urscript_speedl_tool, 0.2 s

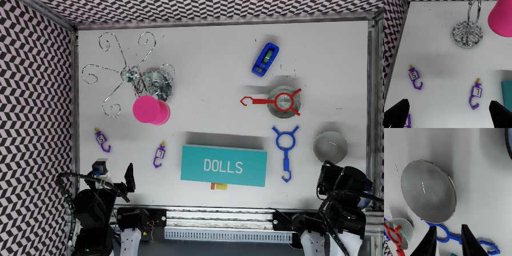R 363 973 -156, 13 91 40, -5 41 -91, 30. L -329 853 -145, -1 71 70, 100 0 1, 93. Camera 1071, -10 99 -2, 100 10 0

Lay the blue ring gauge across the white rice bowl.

speedl(in_tool([-0.088, 0.004, 0.001, 0.25, 0.04, -1.39]), a=5) # right
rq_move(147) # right
speedl(in_tool([0.000, 0.000, 0.000, 0.00, 0.00, 0.00]), a=5) # left
rq_move(0) # left
